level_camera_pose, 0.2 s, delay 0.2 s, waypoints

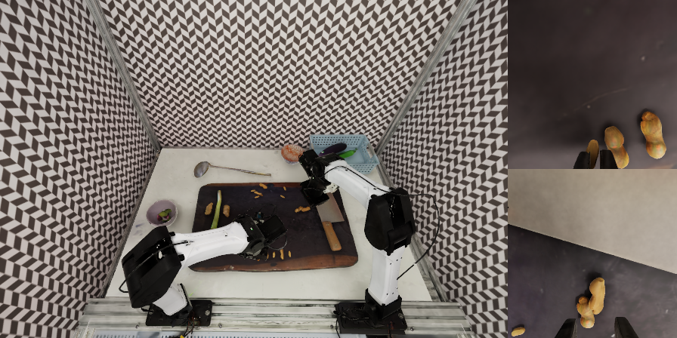R 226 777 467, -1 100 3, 41 3 -91, 29. L 3 797 285, 1 97 23, 98 4 -20, 8. Camera 865, 1 77 63, 100 -1 0
R557694367499600503541503409029 L501699321501597523598504480008

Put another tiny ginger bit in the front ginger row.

R557697366500600500540500408029 L499700319500596530600500501000
